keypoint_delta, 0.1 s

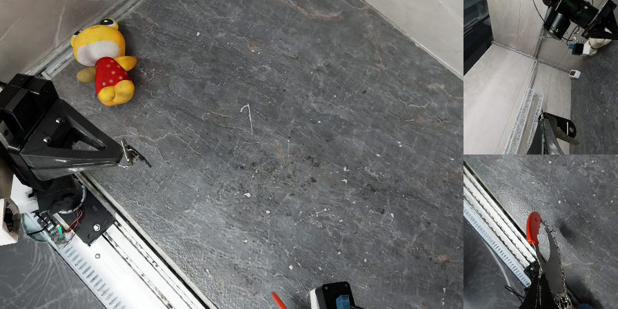R 104 519 -124, -18 96 22, 98 16 10, 1. L -119 343 94, 97 -4 -25, -5 93 -35, 2. Camera 750, 0 97 26, 100 0 0

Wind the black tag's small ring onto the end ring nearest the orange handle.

R500500500504501500496499500 L500500500500496502500504499
